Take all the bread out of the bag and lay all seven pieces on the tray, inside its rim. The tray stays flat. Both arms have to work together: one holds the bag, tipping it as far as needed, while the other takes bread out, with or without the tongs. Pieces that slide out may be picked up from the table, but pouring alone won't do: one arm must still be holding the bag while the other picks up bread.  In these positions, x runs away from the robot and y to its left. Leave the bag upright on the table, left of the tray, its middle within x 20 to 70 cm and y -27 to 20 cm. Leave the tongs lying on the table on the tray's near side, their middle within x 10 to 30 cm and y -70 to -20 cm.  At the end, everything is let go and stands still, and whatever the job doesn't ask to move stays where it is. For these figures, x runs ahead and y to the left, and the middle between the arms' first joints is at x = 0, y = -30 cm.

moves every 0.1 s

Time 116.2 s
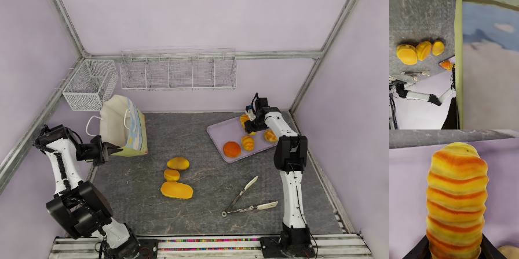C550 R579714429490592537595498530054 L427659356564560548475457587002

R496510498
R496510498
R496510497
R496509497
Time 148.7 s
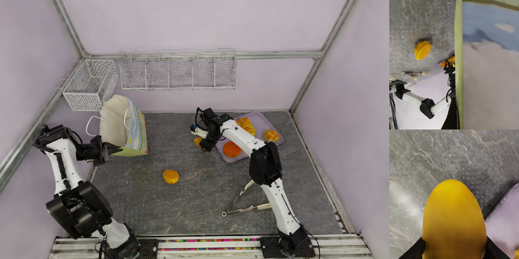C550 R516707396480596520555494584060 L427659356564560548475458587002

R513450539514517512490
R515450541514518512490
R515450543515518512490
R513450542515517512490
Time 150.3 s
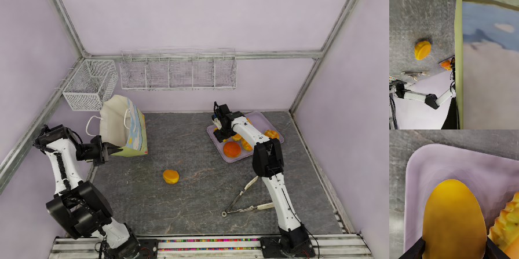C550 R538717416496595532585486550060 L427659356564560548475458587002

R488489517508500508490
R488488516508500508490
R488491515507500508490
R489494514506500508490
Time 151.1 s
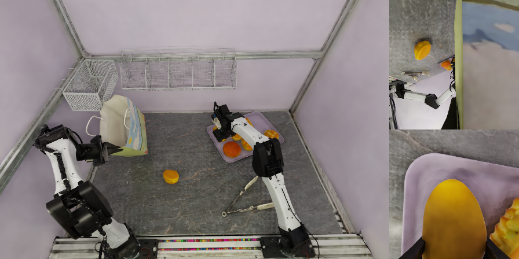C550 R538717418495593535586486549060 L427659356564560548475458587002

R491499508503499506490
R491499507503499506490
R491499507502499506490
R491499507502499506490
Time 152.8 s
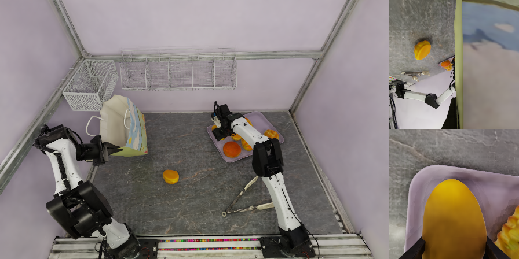C550 R536717421491592537586489549060 L427659356564560548475458587002

R501498500
R501498500
R501498500501500500520
R501498500501500500520
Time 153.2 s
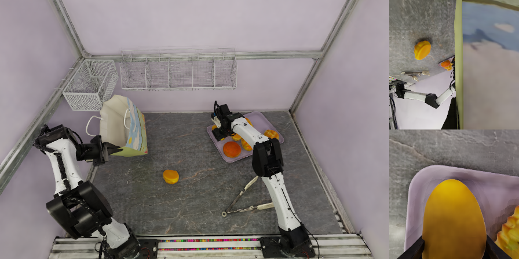C550 R536717421491592538587489549070 L427659356564560548475458587002

R501499499500500500517
R500500498
R500499498
R500500498
R500500498
R500500498
R500476498502499501500
R500453498504499501500
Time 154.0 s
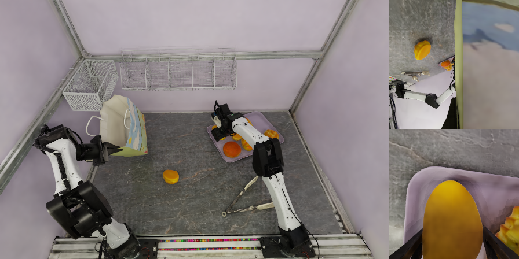C550 R536717421491592537587489549078 L427659356564560548475458587002

R492436488505499502500
R483419482508500504500
R481421490511500505500
R477434485511500506500
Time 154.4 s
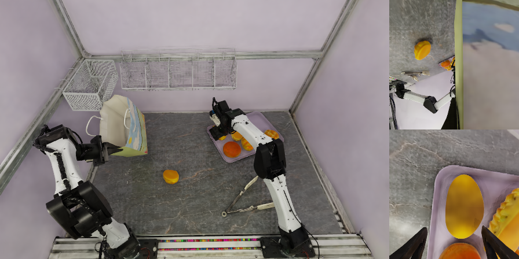C550 R532705414489592537586490551079 L427659356564560548475458587002

R478457480509502505500
R477473473506503504500
R479472485508503504500
R475465490511503506500
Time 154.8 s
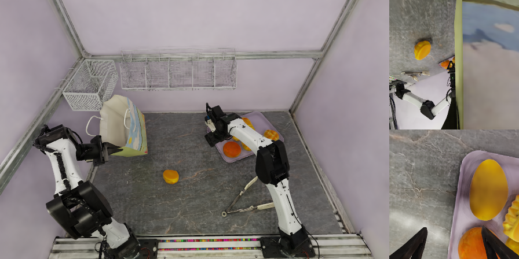C550 R526705402490594532585491552079 L427659356564560548475458587002

R475460490512503507500
R473461483511504507500
R477461490512503506500
R475464489511503507500
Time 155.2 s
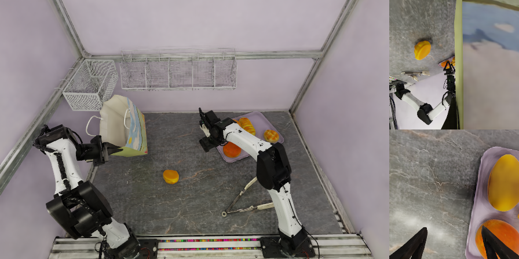C550 R519703394488594533585492552079 L427659356564560548475458587002

R475466487511504507500
R473467482510504507500
R477466489510504507500
R475465488510503507500
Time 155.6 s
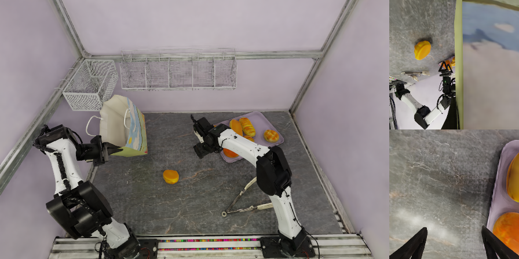C550 R512703384488593533585492552079 L427659356564560548475458587002

R475466487510504507500
R473468481509504507500
R477468487509504507500
R476468485509504508500
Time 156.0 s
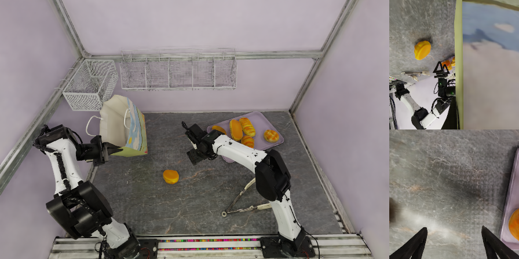C550 R504702375487593534585493552079 L427659356564560548475458587002

R477468485509505508500
R474468480509505508500
R477468487509504508500
R475469484508504508500
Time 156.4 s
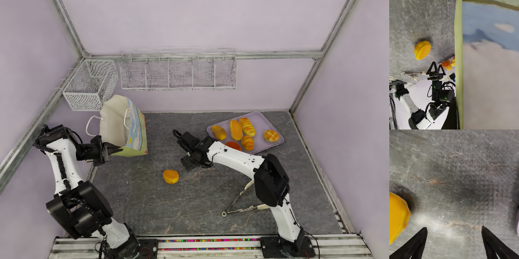C550 R497702366486593535585493552079 L427659356564560548475458587002

R476470484508504508500
R473470479507505508500
R478470484507504507500
R477470483507504507500
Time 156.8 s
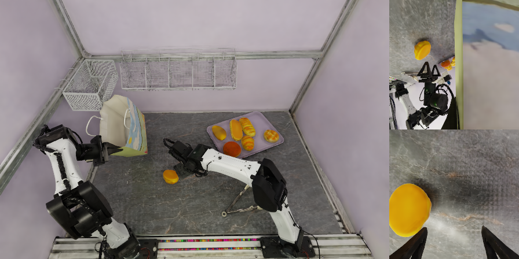C550 R491701357485593535585494552079 L427659356564560548475458587002

R476469484507505508500
R473468482507505508500
R474468487507504509500
R476471489507504508500
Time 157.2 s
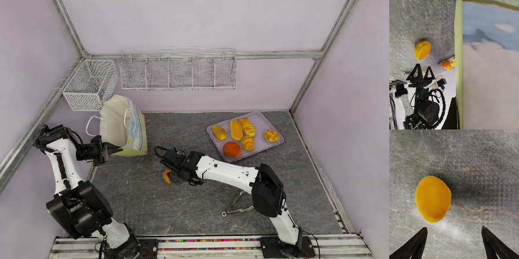C550 R485699348484592536586495551079 L427659356564560548475458587002

R481476494506504507500
R482478495506504506500
R481480497505504506500
R483483497505503506500
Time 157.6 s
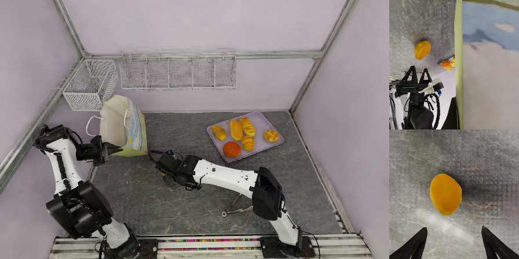C550 R481697344482591537586497550079 L427659356564560548475458587002

R485486500505503505500
R488486501505503504500
R487486502505503504500
R486485502505503505500
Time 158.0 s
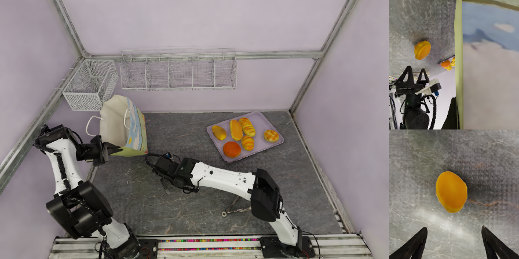C550 R479697341482591536587497550079 L427659356564560548475458587002

R486485502505503505500
R488485504505503505500
R490485506505502505500
R491485508505502505500
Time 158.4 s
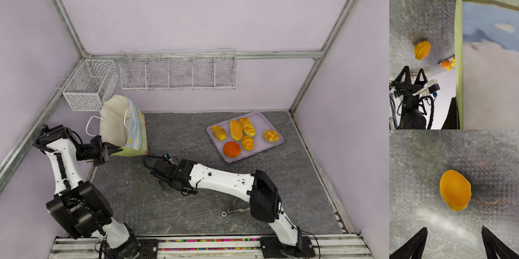C550 R478697339482591536587497549079 L427659356564560548475458587002

R492485508505502505500
R492485508505502505500
R492485508505502505500
R491486508505502505500
R492488506504501504500
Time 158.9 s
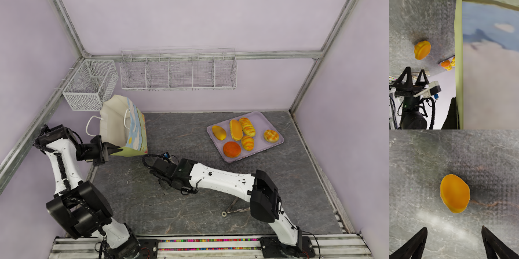C550 R477695341481590539588498548079 L427659356564560548475458587002

R494492504502501503500
R497496501
hold
hold
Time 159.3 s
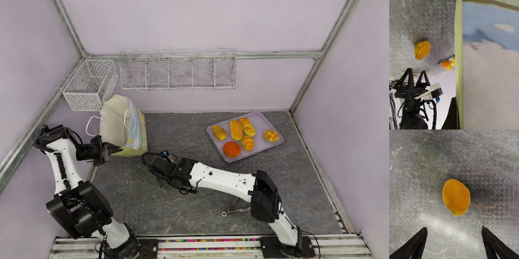C550 R476693342479589541588499547079 L427659356564560548475458587002

hold
R497508507500493500518
R494515515500486500518
R492522521499480499510
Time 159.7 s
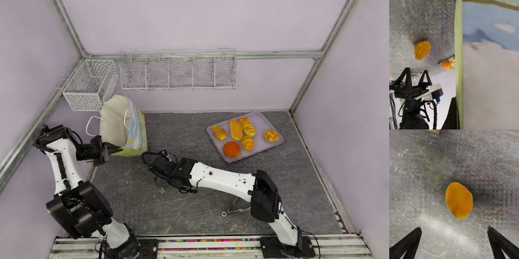C550 R474693343475588541585499553096 L427659356564560548475458587002

R493530523498476498500
R493539521498476498500
R492543515497477498500
R492536507497482499500
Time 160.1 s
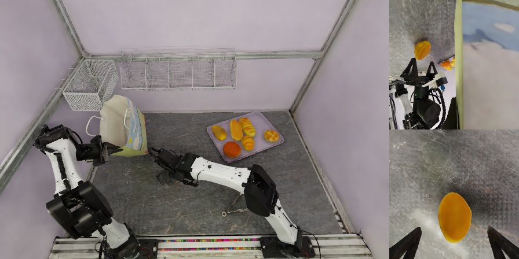C550 R473701351470588536575498567096 L427659356564560548475458587002

R493532502498487500500
R495528499498492500500
R497527499498495500500
R498527500497496500500
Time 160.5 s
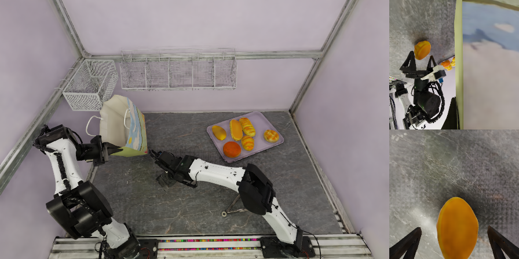C550 R470707352468588535570498571096 L427659356564560548475458587002

R501525499497497499500
R502523499497497499500
R503521499497497499500
R503521499497498499500
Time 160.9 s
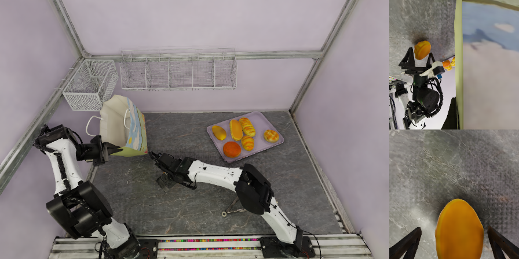C550 R470710352467588535570498572096 L427659356564560548475458587002

R504522499497498499500
R504523499497498499500
R505521498497498499500
R504517498497498499500
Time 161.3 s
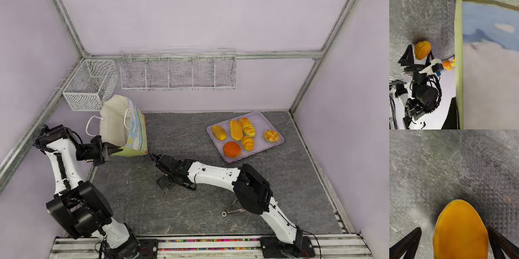C550 R469713352467588535570498572096 L427659356564560548475458587002

R505514499497498499500
R504513499497498499500
R505513498496498498500
R505513498496498498500
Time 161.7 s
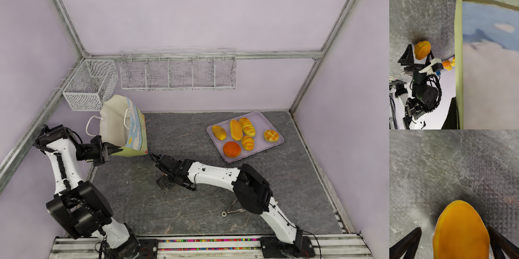C550 R469714352466588534569499572096 L427659356564560548475458587002

R506512498497498498500
R505509498
R502504498
hold
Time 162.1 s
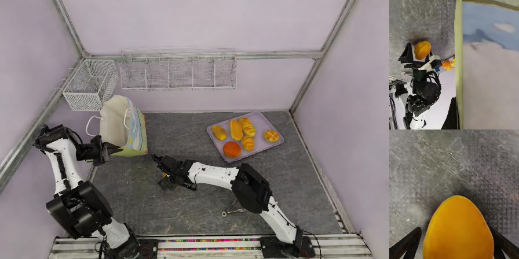C550 R471717352468589531568499573096 L427659356564560548475458587002

R498498500
R498498501
R499498501
R499498501
R499498500
R499498500
R499498501
R499498500
hold
R499498500500500501460
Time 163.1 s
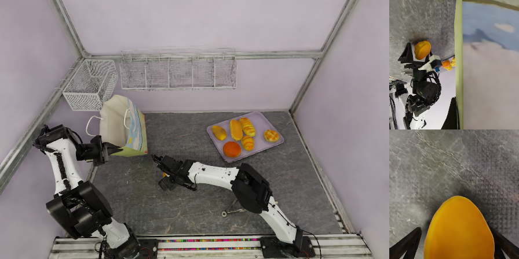C550 R471717352468589531568499573087 L427659356564560548475458587002

R499498501500501500460
R499498501500501500460
R499498500500500500476
R500499501500500500477
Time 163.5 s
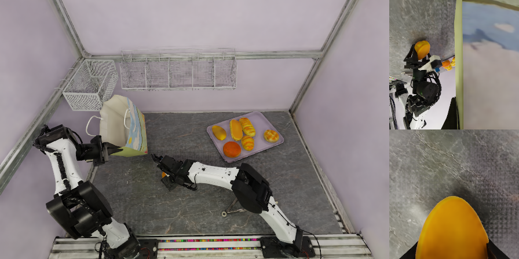C550 R471717352467589531568499573059 L427659356564560548475458587002

R500499500500500500477
R500499500500500500477
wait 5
R500485500
R500470500
R500456500
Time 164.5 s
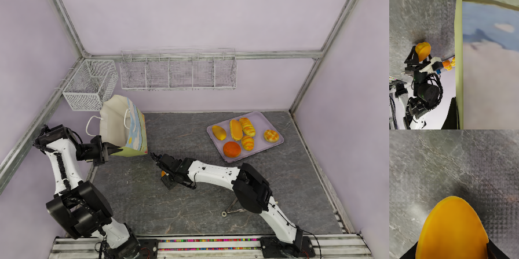C550 R470713352467589531568499573059 L427659356564560548475458587002

R501462500
R510460502500501500490 L502499502497499500499
R517456504 L504498505494498501499
R520447508501502500490 L506497507492497501499
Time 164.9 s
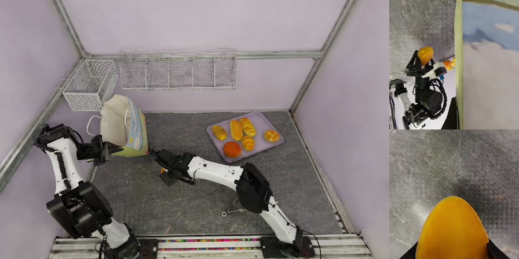C550 R471706353470591530568499573059 L428658356564561547474459588002

R515449509502502503490 L504498506493497501499
R522456514503504504490 L503500506491496501499
R532468517503506503490 L502502507490496502499
R541477522502507501490 L504501509490496502499
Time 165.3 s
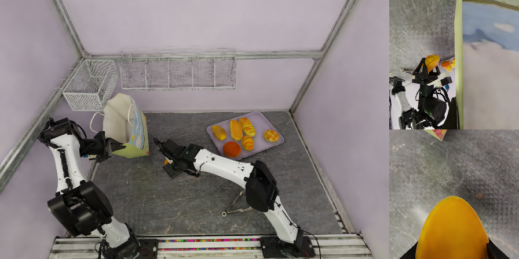C550 R477697358470590533572499569059 L430657358563564544473465589002

R534483518502506501490 L503501506491496502499
R533485519503505502490 L502502506491495502499
R533487519503505502490 L502502507490495502499
R537487522504506503490 L504502508489495502499
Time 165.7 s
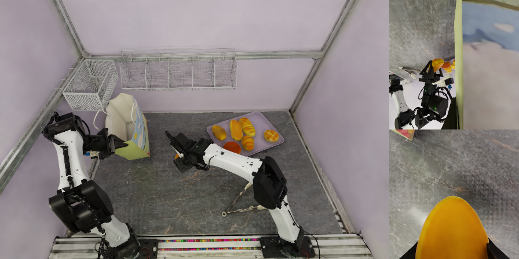C550 R488697364474590534577498564059 L432656360561567541471471591002

R528484520504505504490 L503502506491495502499
R529483521505505504490 L503503506491495502499
R529483521505504504490 L503503506490494502499
R535485522505505504490 L504502508490494502499
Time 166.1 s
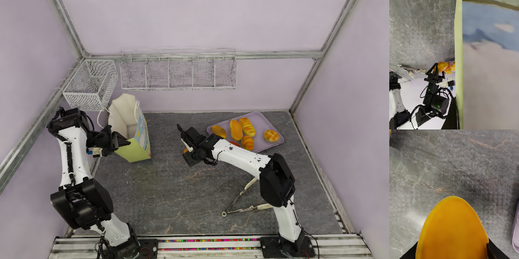C550 R498697372476590537581497558059 L434656362560571538468477592002

R528485518504504504490 L502503507491495502499
R528485519504505504490 L502505506491494501499
R528485519504504504490 L501506506491494501499
R533487521504505504490 L503506507490494501499
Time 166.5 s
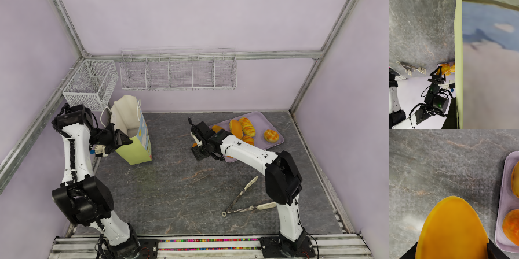C550 R508696379478589540585497552059 L436657364558573535464484592002

R528487516504503504490 L502505507492495501499
R529486518504504504490 L502506507492495501499
R529486518504504504490 L502507507491494500499
R532486521505504504490 L502507508490494500499
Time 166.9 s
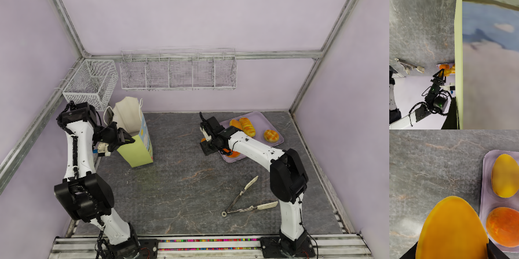C550 R518696386481589542589497546059 L437658366558575532461491592002

R527487516504503503490 L501506507492495500499
R528487517504504503490 L502507506492494500499
R528486518505504503490 L502508505491494500499
R532486521505505503490 L503509507491494500499
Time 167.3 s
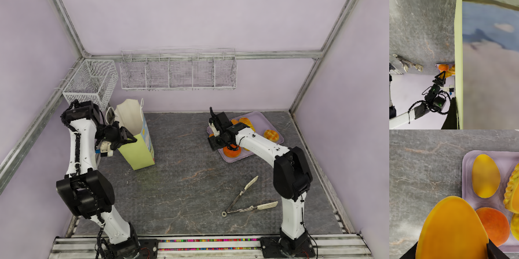C550 R528696393483588544591497540059 L439659368558576530457498590002

R527486517505504503490 L502508507492495500499
R528487518505504503490 L500506505494496501499
R528487519505503503490 L498503503497497502499
R532488522505504503490 L498502502498498502499
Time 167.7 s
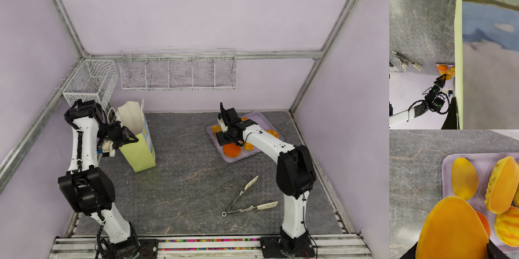C550 R538696399486587547594497534059 L439661369559576528455503589002

R526488518504503503490 L498502501
R526488521505504503490 L498502501
R525488523505504503490 L499501501
R529489528505505503490
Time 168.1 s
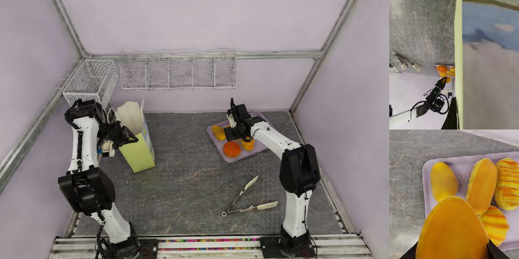C550 R548694405488586549596497528059 L439661369557577528454503589002

R523492524504503502490
R526498523503504501490
R526500522502504501490
R531499526503505501490
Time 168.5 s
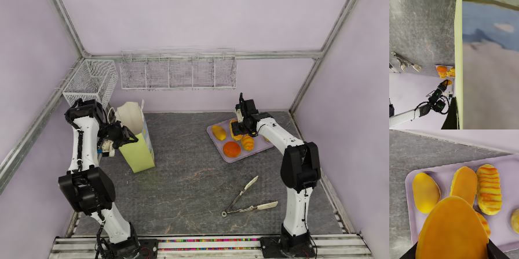C550 R557693412491585552598497521059 L439661369557578527453503588002

R525498521502504501490
R528499520502504501490
R528499521502504501490
R532499524502504501490
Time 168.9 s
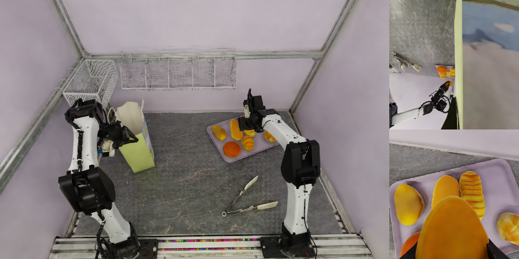C550 R567692420494584554599497514059 L439661369557578527453503588002

R526500519501503501490
R528501519501504501490
R527501519501504501490
R531500524501505502490
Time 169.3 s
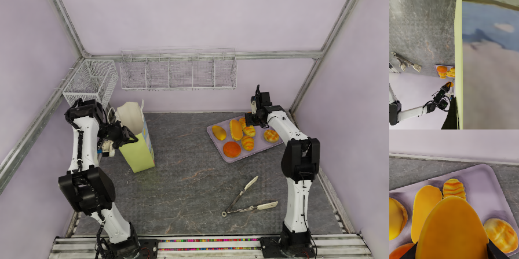C550 R577692427498583556600497508059 L439661369557578527453503588002

R525501518500504502490
R528502517500504501490
R528503517500504501490
R532502522501505501490
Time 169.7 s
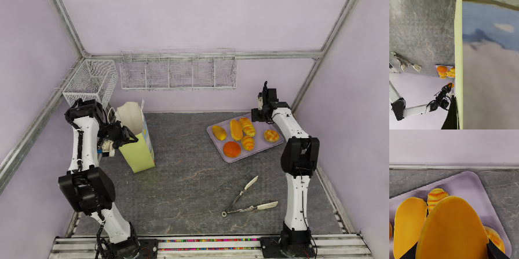C550 R587692434501582557600498501059 L439661369557578527453503588002

R526503517500504501490
R524515513498504501490
R519526510497503502490
R520534512497503502490
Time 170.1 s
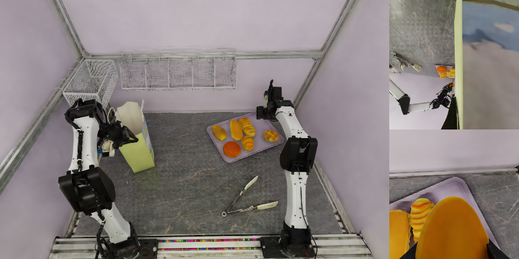C550 R595696440504582557600498496059 L439661369557578527453503588002

R514539508496502502490
R509535505497501501490
R503527503
R499520504500499501490
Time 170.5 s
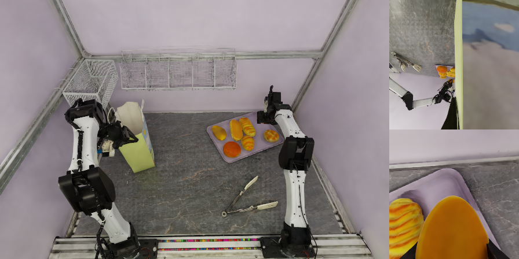C550 R599707441505585552600498494059 L439661369557578527453503588002

R498520503
R498518503
R498519502
R498518502
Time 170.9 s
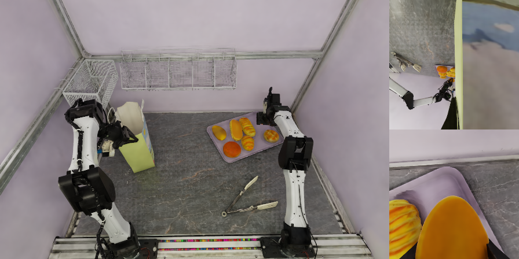C550 R599710441505585553600498494059 L439661369557578527453503588002

R498519501499499501490
R498520500
R498520500
R498518500
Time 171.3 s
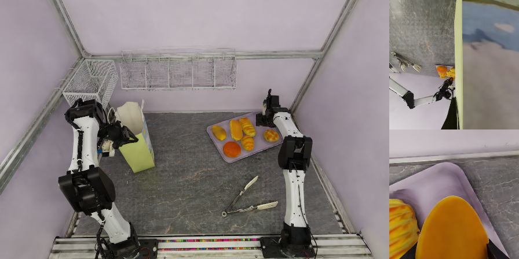C550 R599713441505585552600498494059 L439661369557578527453503588002

R498514501
R498512501
R498511500
R498510500
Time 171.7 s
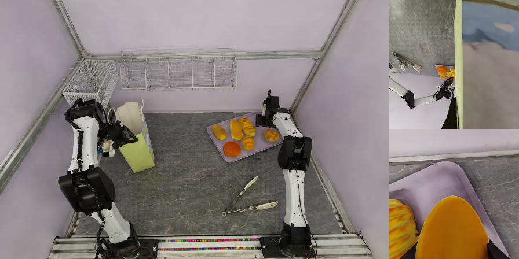C550 R599714441505585552600498494059 L439661369557578527453503588002

R498510500
R498508499
R498505500
R499503500
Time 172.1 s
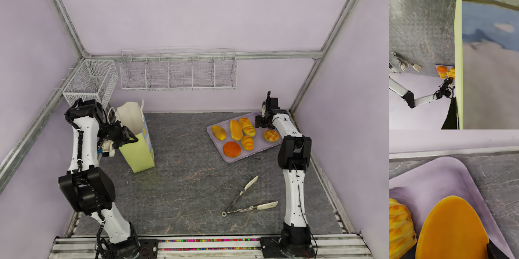C550 R598716441504585552600499495059 L439661369557578527453503588002

hold
hold
hold
hold
